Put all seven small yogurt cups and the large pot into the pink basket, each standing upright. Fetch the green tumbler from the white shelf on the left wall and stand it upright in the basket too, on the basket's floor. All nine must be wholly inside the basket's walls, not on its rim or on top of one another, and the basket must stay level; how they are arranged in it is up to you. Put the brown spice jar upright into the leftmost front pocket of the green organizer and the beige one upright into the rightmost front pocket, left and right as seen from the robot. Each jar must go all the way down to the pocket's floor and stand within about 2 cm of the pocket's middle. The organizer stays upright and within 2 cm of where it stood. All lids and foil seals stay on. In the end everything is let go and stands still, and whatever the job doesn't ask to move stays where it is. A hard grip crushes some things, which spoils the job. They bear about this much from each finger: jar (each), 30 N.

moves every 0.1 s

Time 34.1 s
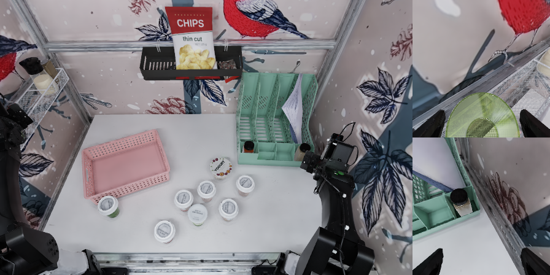C550 R603674365533567567589500455084 L343620366427538557561500579085

hold
hold
hold
hold
L500501500500499500495
L500501500500499500495
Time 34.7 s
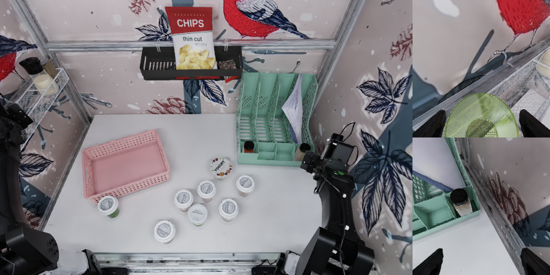C550 R603674365533567567589500455084 L343620366427538557562500579084

L500501500500499500494
L500500500500499500494
L499500500500499500494
L499500499500499500494
L499500499500499500494
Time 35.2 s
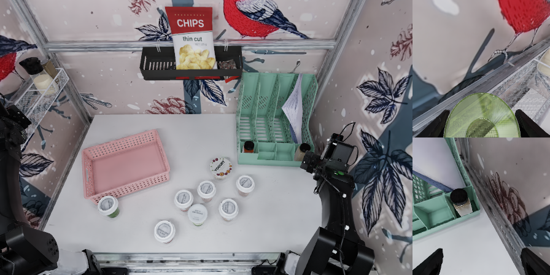C550 R603674365533567567589500455084 L343621366427538557562501579074

L500499499500500500494
L500499500500500500494
L500499500500500500494
L501499500500500500495
L500499500500500500507
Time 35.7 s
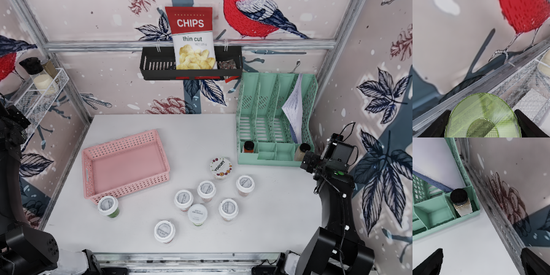C550 R603674365533567567589500455084 L343621366427538556561501579070

hold
hold
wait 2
L500491500
L500482500
L501467499
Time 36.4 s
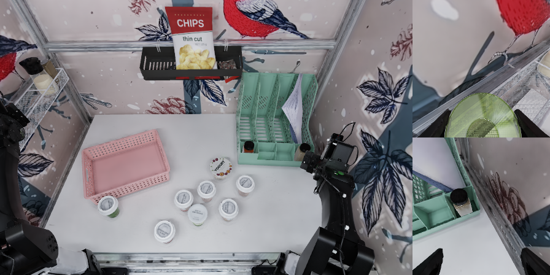C550 R603674365533567567589500455084 L342618367427539556561501579070

L502455497
L503451495
L503455494
L506470495497500498500
L509482497495500497500
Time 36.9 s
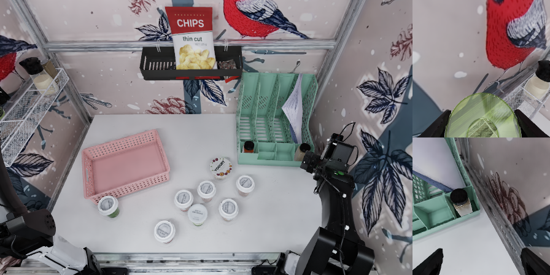C550 R603674365533567567589500455084 L342596367425533558561498579070

L516493499494505497500
L522495502494509497500
L539499509495518498500
L555500517496526499500
L560510521497530499500
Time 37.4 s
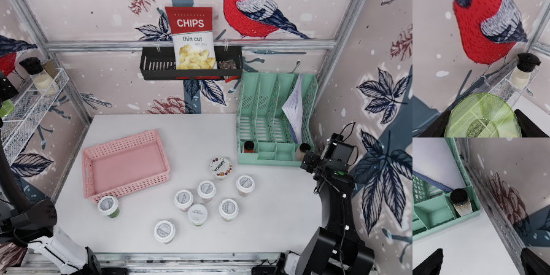C550 R603674365533567567589500455084 L353595372436538567572501569070

L558512518499530500500
L550515513502524501500
L545514514507520502500
L539523516508513503500
L532530517509507503500
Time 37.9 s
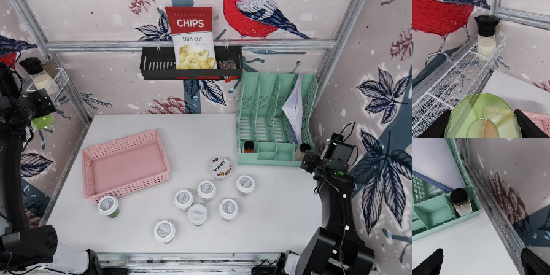C550 R603674365533567567589500455084 L371614378456547577588503548070

L525537518511502503500
L519541516512498503500
L514544515513495503500
L512544515514494503500
L511544516515493502500
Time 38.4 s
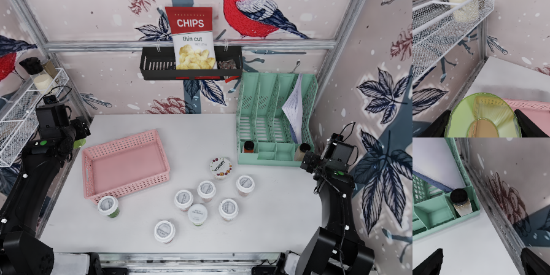C550 R603674365533567567589500455084 L380646383456549575588506547070

L511545516515493502500
L510539516516494501500
L509538518515494501500
L506533516513495501500
L505528514512496500500
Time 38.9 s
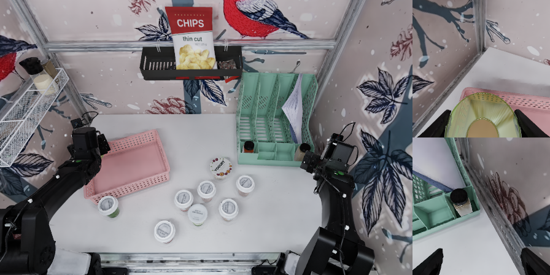C550 R603674365533567567589500455084 L385671387452545575586506551070

L502509509511497500500
L500495507510497500500
L500486505509498500500
L501488503507499500500
L501492501505499500500
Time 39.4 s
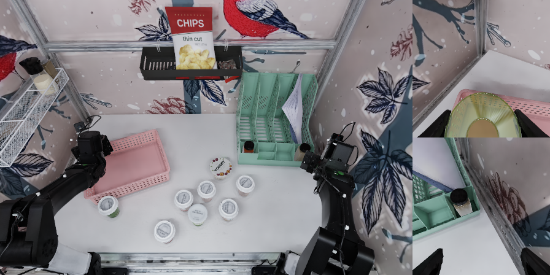C550 R603674365533567567589500455084 L385672389450540577585503553070

L501494501504499500500
L501496500503500500500
L501498499
hold
hold
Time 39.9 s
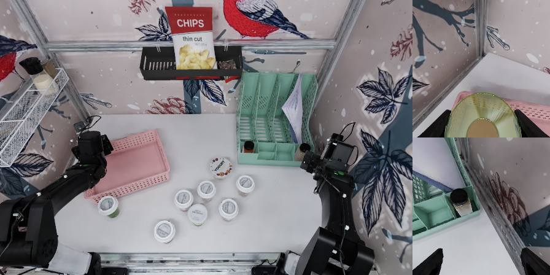C550 R603674365533567567589500455084 L385672389450538578584501554070

L500498499
L500498499
L500498499
L500498499
L500497500
L500498500
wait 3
L497509506
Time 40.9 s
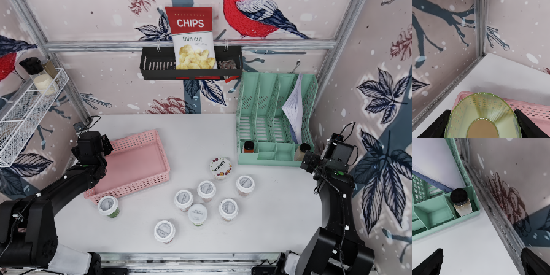C550 R603674365533567567589500455084 L385671389450538578584501554070

L493519511
L489539520
L485559526498502499500
L487566522497502500500
L492558517
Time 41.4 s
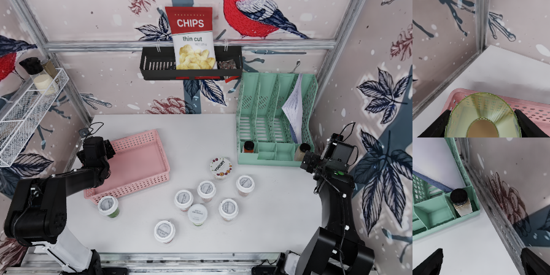C550 R603674365533567567589500455084 L382686395450540577584501554070

L497537512503502501500
L499523510504502501500
L499517506503501501500
L499519503
L499519501
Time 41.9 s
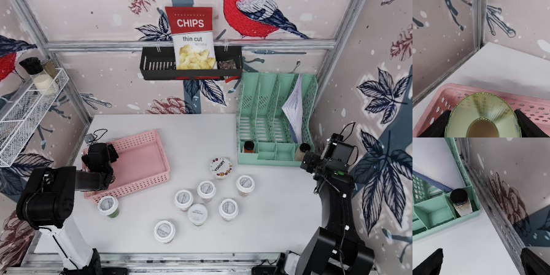C550 R603674365533567567589500455084 L381696397451537579585499553070

L498518500
L498513500
L498512500
L498513500
L498514499497501500500
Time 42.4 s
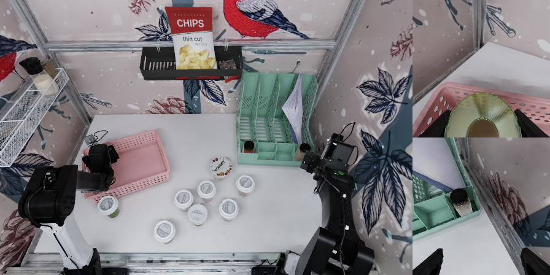C550 R603674365533567567589500455084 L381696397451536579585499553070

L499513499497501500500
L499508499
L500503500
hold
hold
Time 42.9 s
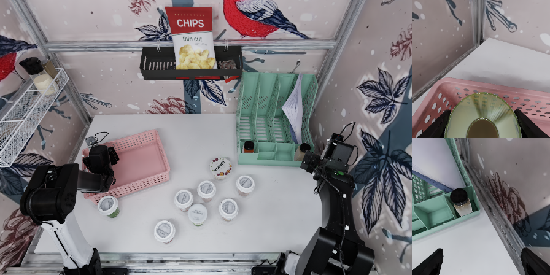C550 R603674365533567567589500455084 L381699397452538579585500552070

hold
hold
L500501500500500500514
L500501500500500500510
L500501500499500500506
L500503499
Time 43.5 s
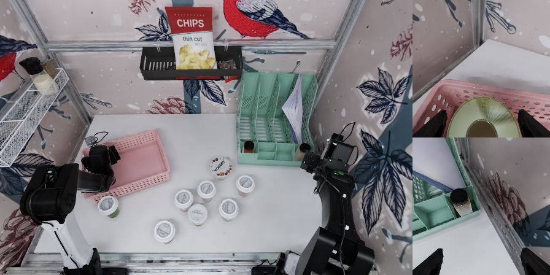C550 R603674365533567567589500455084 L381699398452537579585500552081

L500503499
L500503499
L500493499
L500482499
L501465499
L502446501
L516447498502505501505
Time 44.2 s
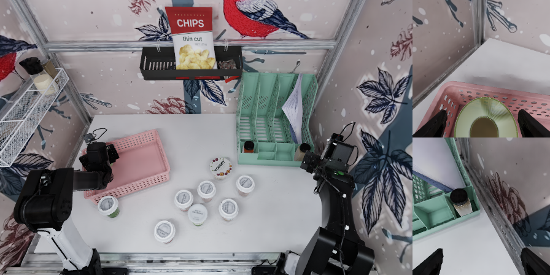C550 R603674365533567567589500455084 L381693396452539578585502552082

L530463491499511501505
L552485480493518501500
L569498472489525501500
L579501467487528502500
L581499466487530502500
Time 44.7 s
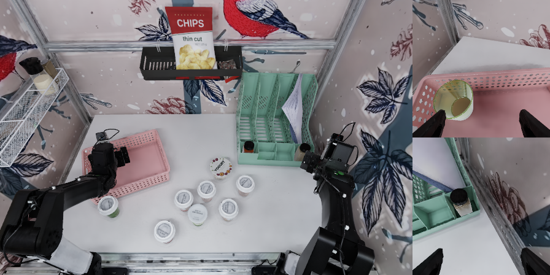C550 R603674365533567567589500455084 L399687390469544584595505532084

L582498465487530503500
L581501463486530503500
L580504460485530503500
L578504459485530503500
L577501460486529503500
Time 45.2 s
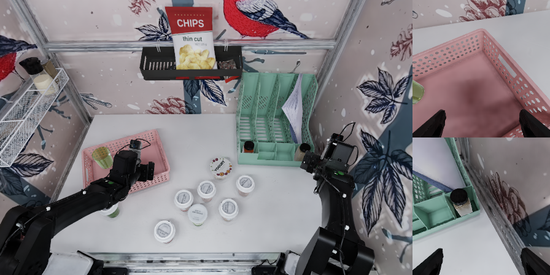C550 R603674365533567567589500455084 L436689375505560580598511486084

L578495463487529502500
L579490464489529501500
L578492464488529501500
L577498462487529502500
L577502461486529503500
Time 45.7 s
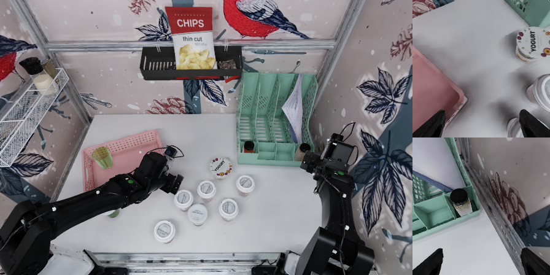C550 R603674365533567567589500455084 L469687363532571563585508448084

L571501462487527503500
L566499465488526503500
L550498471490520502500
L538497476492516501500
L520497483494510501500
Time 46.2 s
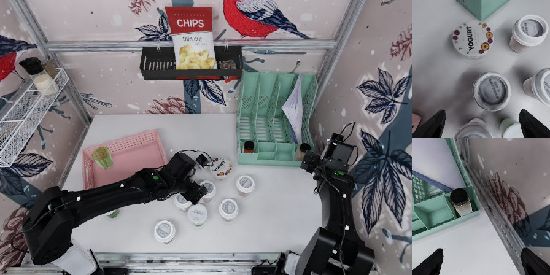C550 R603674365533567567589500455084 L491688353545579543567502426084

L510496490497506501500
L505495494498503500500
L504495496
L505494496
L505493497
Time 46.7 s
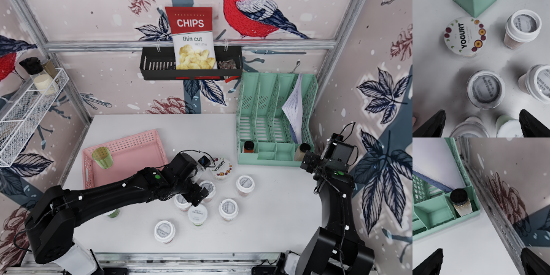C550 R603674365533567567589500455084 L492689351545580539565501424084

L505494498
L503496498
L501499499
hold
hold
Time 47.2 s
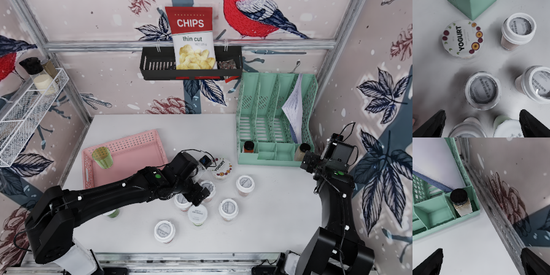C550 R603674365533567567589500455084 L493688351546580539564500423084

hold
L505509504500501500500
L510519508500503500500
L514527511501504500500
L516529514502504499500
L514523513503503497500
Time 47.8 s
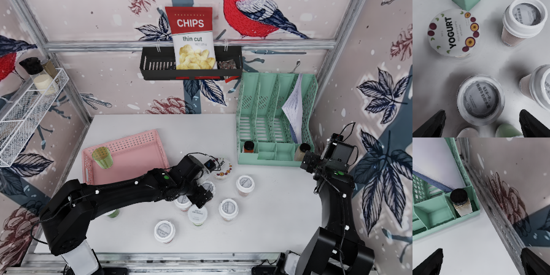C550 R603674365533567567589500455084 L496696352545582536561500421084

L511520511503502497500
L508518509503501497500
L505521507
L502518505
L500512503
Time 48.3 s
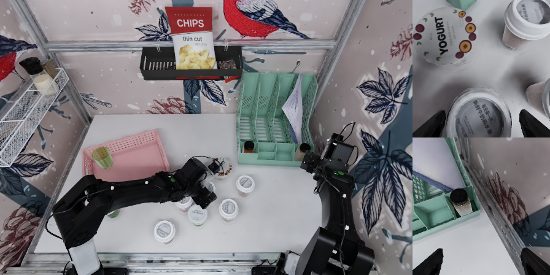C550 R603674365533567567589500455084 L500703354548580536560501420084

L499506502
L498504502
L496505501
L496506501
L496505500
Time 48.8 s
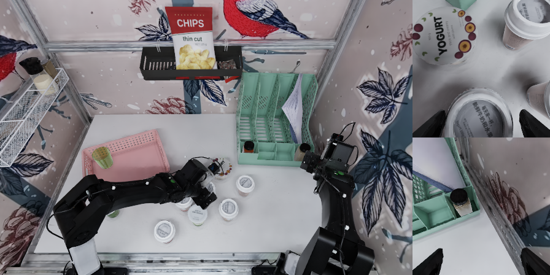C550 R603674365533567567589500455084 L500704355548580537560501420084

L498502501
L499501502
hold
hold
hold
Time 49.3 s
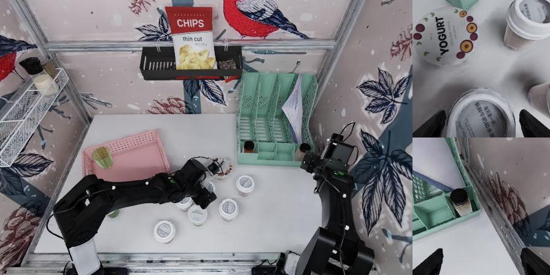C550 R603674365533567567589500455084 L500704355548579537560501420084

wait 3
L499501499499500500495
L499501499499500500495
L499501500499500500494
L500500500500500500494
L500500499500500500494
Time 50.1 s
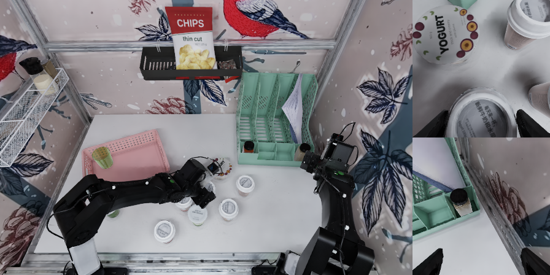C550 R603674365533567567589500455084 L499704355549579537560501420076

L500500499500500500494
L500500499500500500494
L500500500500500500494
L500500500500500500495
L500500499500500500495
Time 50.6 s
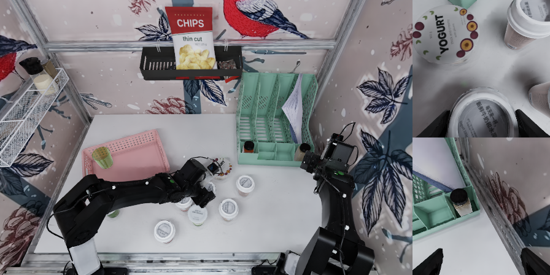C550 R603674365533567567589500455084 L499704355549579537560500420073

L500500500500500500507
hold
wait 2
L500490499
L500480499
L498460500
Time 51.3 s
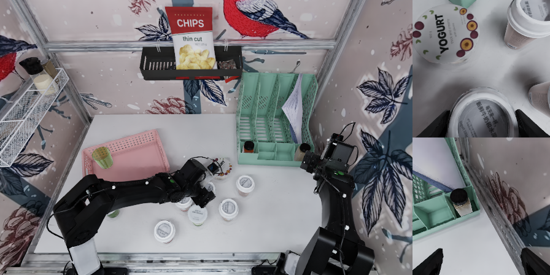C550 R603674365533567567589500455084 L499704355547580536560500420073

L496440501
L489423506
L484413511504500496500
L473424514503493497500
L467441512502486498500
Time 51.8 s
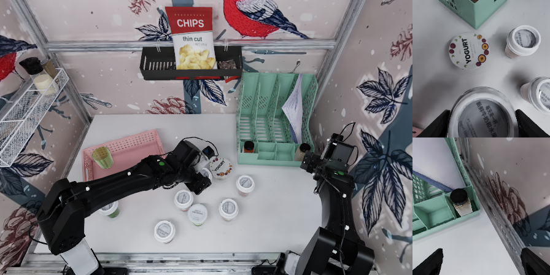C550 R603674365533567567589500455084 L494683358546580538563500422073

L453457515501474499500
L440464521501464499500
L428467530503458499500
L420472534504456498500
L416479531504456499500
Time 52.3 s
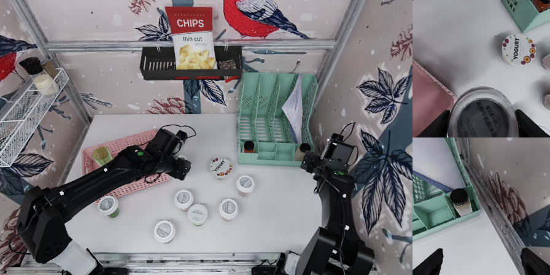C550 R603674365533567567589500455084 L471676368526582551589500454073

L414485527503457499500
L415485522504458499500
L415483519505459499500
L414482514505457499500
L414481511506454500500
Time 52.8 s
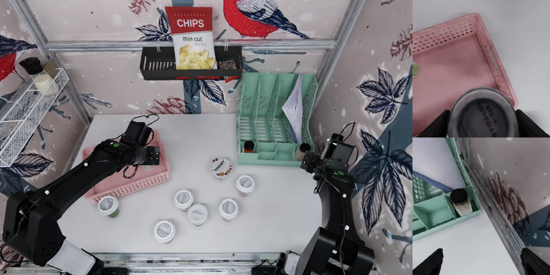C550 R603674365533567567589500455084 L438677376496583556600501505073

L413482506505453500500
L412482503505452501500
L411481501506452502500
L412480500506452502500
L419484499505456503500
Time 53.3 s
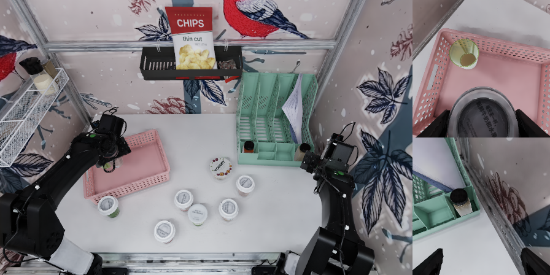C550 R603674365533567567589500455084 L404676378466582546580500560073

L426486497503460503500
L443492496503469504500
L456496495503476504500
L473495495503484504500
L484492497502490504500
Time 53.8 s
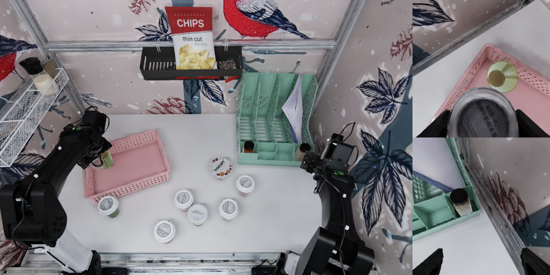C550 R603674365533567567589500455084 L387677377453582533557500582073

L490490498502494504500
L492489499502496504500
L492488499502496504500
L492488499502496504500
L493489499502497504500
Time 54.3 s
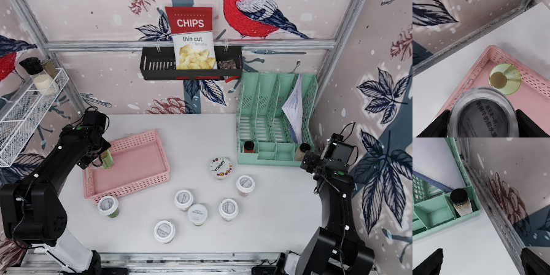C550 R603674365533567567589500455084 L386677376451581532555501583073

L494491500502498503500
L496494500
L498496500
L500497500
L501498500
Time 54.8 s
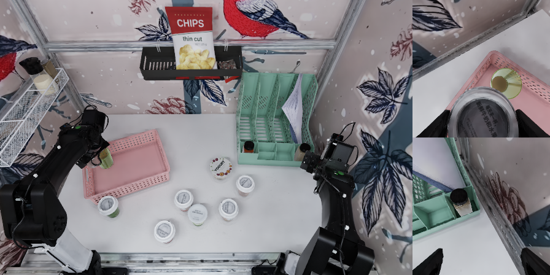C550 R603674365533567567589500455084 L384675376448579532553501585073

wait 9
L501510500
L501521500500501499500
L502541499500502499500
L503557499499503499500
L503558501500503499500
L504552506502503499500
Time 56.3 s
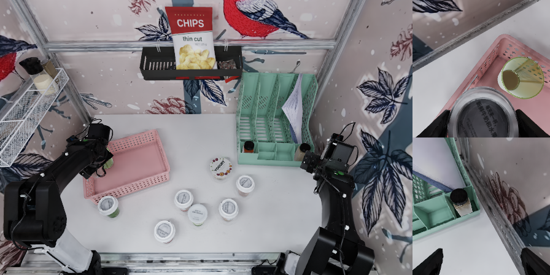C550 R603674365533567567589500455084 L384690373448580530554503584073

L503541510503502499500
L503537510
L503533507
L504532504
L503527501
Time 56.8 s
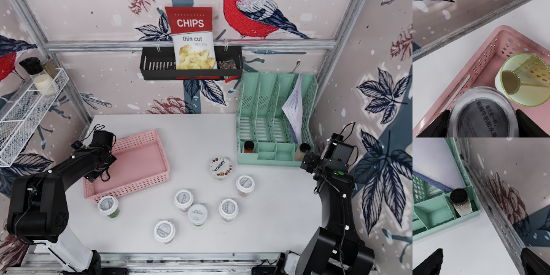C550 R603674365533567567589500455084 L384698376448579534554499584073

L502523499
L503519499497502499500
L503518498497502499500
L503518497496502499500
L502519496496502499500
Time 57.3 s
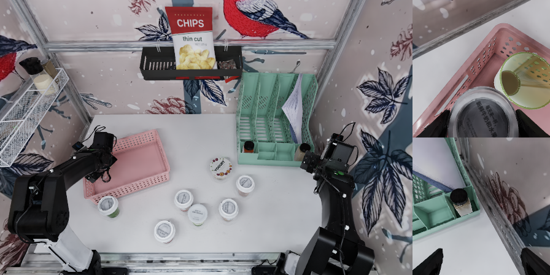C550 R603674365533567567589500455084 L384700376448578535554498584073

L502516497496501499500
L502511498497501499500
L502504500
hold
hold
